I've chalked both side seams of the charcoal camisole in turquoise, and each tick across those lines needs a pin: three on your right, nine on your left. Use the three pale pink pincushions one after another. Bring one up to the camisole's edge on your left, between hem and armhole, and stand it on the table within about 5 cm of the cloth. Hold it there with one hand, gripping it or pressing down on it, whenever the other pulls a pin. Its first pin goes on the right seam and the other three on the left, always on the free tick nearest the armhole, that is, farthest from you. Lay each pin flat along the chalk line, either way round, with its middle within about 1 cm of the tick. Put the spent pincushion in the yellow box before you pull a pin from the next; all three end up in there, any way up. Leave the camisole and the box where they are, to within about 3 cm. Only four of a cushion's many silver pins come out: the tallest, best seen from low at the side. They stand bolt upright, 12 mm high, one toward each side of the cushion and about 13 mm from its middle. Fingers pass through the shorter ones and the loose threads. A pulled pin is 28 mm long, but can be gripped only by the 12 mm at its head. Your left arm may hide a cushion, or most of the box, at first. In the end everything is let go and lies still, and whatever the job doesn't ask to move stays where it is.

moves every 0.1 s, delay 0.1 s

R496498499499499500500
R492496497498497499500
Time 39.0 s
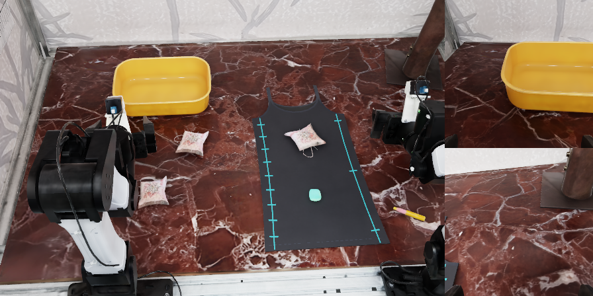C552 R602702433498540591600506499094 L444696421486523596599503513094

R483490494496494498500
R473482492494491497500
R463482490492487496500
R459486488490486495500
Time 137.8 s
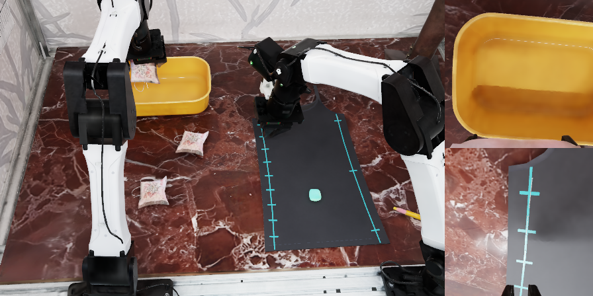C552 R526706421483598506598516514013 L453685454496595532599500513063

L494497523507506502490
L495497522507505501490
L495496521507505501490
L495496521507504501490
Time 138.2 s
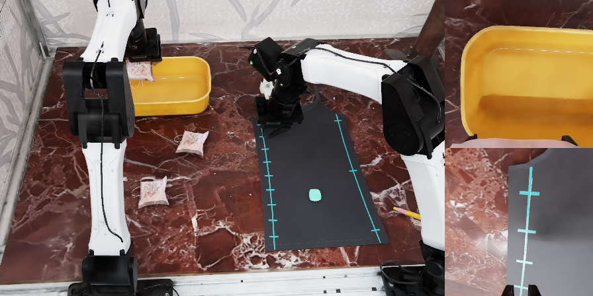C552 R526706421483598506598516514013 L450685457495594534600501509063

L495496520506504501490
L498497518506503500490
L500497515505503500490
L501498512505502500490
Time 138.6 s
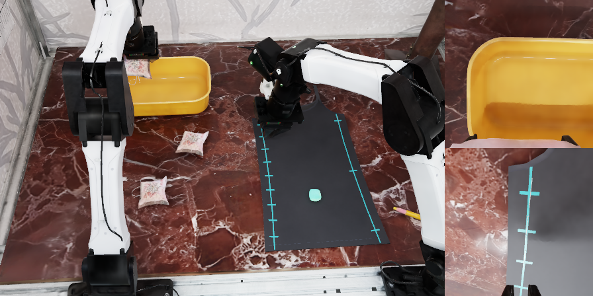C552 R526706421483598506598516514013 L449685459495593536600502508063

L501497512505502500490
L501497512505502500490
L501498512505502499490
L501498511504501499490
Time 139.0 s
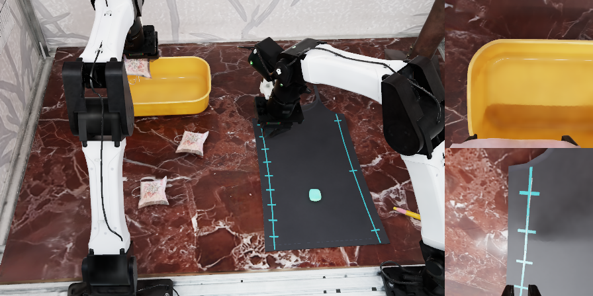C552 R526706421483598506598516514013 L449685460495593537600503507063

L500499508
L500499505
L500499502
L500498501
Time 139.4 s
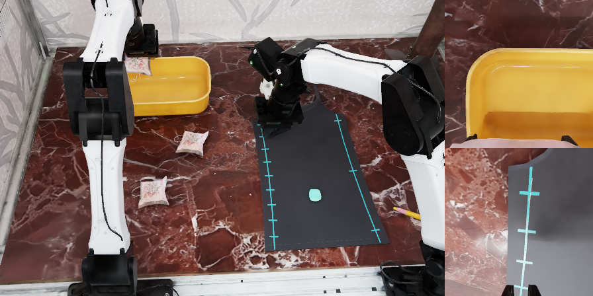C552 R526706421483598506598516514013 L449685462496592539600502506063

L500498501
hold
hold
L500502498
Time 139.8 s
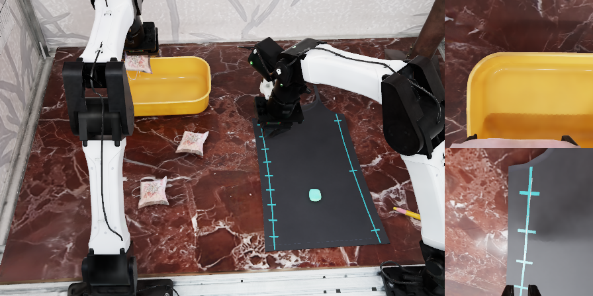C552 R526706421483598506598516514013 L449684463496591540600502506063

L500502498
L500502498
L500502498
L500502498
L500502498
L500501498
hold
R501499498502499501500 L500507500
R502499496503497502500 L501513501
R504497491506495503500 L502526504499501500490
R504489490511492506500 L503534507499501500490
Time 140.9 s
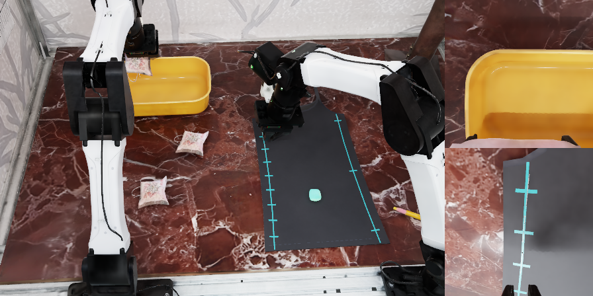C552 R528710420484599505598515514013 L449687462496592538600502506063

R501480489516488509500 L504539512500501500490
R497476490520486511500 L505543514500501501490
R495478489523484512500 L506543514500502501490
R495481488524483512500 L507541513
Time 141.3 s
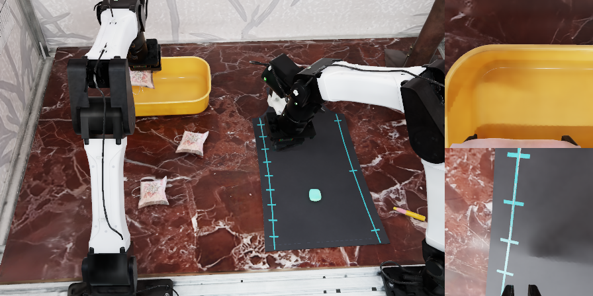C552 R532709413478597512595519524013 L449700464496594535600502506063

R496482488525482512500 L507531511
R495480490526481513500 L506522510502502500490
R494479490527481513500 L506511509503502500490
R494478489528481514500 L506504507503502500490
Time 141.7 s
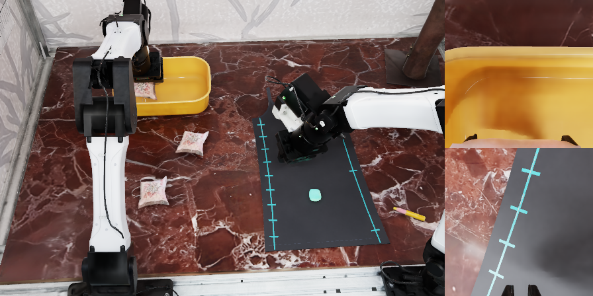C552 R535709404467591524588521542013 L449710465496594534600502506063

R493477488528481514500 L506500505502502501518
R493477488528481514500 L506499503502502501518
R492476488528481514500 L506499502501501501514
R493476487528480514500 L506499502
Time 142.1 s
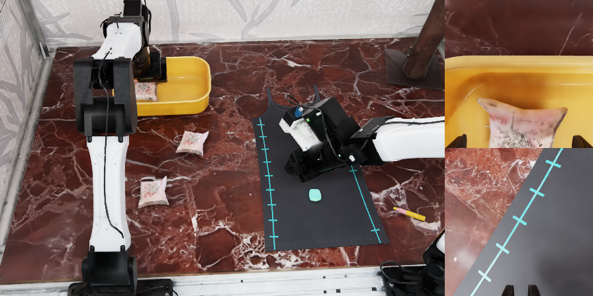C552 R538708397454582535578518560013 L449710466496594535600502506080

R493475485527480515500 L506490501502501500500
R492474483527480515500 L506482501503502500500
R491474485525481514500 L505468500505501500500
R490474486523482513500 L504453500507501501500
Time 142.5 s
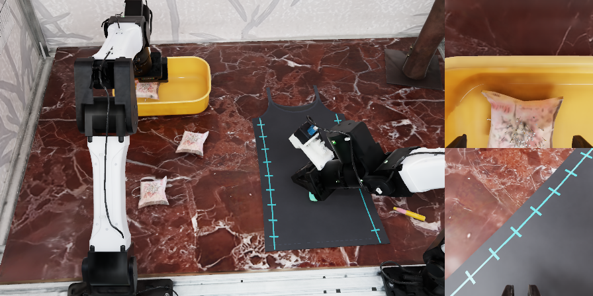C552 R540707391443571541568512573013 L450710466496594535600502505080

R490476491520485512500 L504445500509501501500
R490478493516488510500 L507434497509506502500
R491480494514491509500 L509430494508510503500
R492481495512492508500 L511434491506512503500
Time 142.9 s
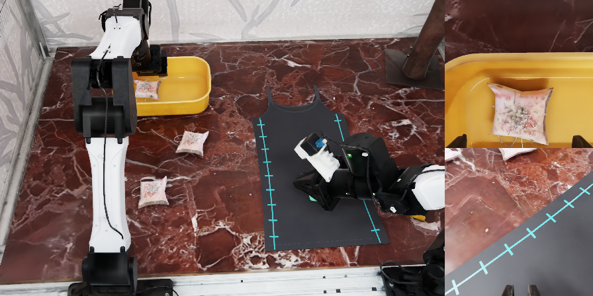C552 R540705387432559543556505583013 L450702466496593538600502503080

R493483497509494507500 L513443484503517504500
R493484498507495505500 L515452478499521505500
R493486499506496505500 L518461473496525506500
R494487499506496504500 L519465472496527507500
